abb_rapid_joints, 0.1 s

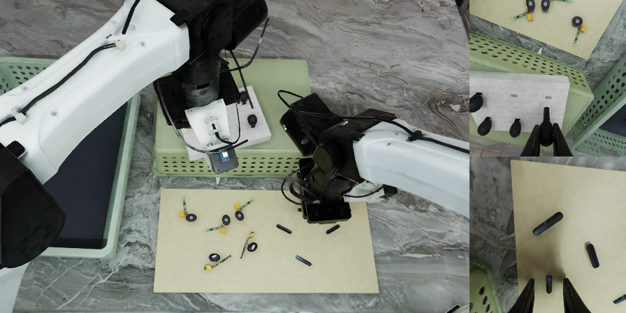R joints 30 99 55 -45 2 116, 245 -169 21, 2 -2 -100, -100 -6 -2, 30. L joints -41 126 125 -86 -1 119, 334 22 152, 6 -1 -100, -34 94 -3, 14. Camera 4 9 712, 43 -6 -90, -3 -100 6
T_ROB_R: MoveAbsJ [29.7,98.6,54.8,-45.5,2.1,116.0], vmax, fine, tool0;
T_ROB_R: g_MoveTo 30.2;
T_ROB_L: MoveAbsJ [-40.9,126.5,125.5,-85.5,-1.4,119.2], vmax, fine, tool0;
T_ROB_L: g_MoveTo 13.5;

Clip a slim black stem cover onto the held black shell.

T_ROB_R: MoveAbsJ [29.7,98.7,56.1,-47.5,0.5,116.1], vmax, fine, tool0;
T_ROB_R: g_MoveTo 30.3;
T_ROB_L: g_MoveTo 0.0;
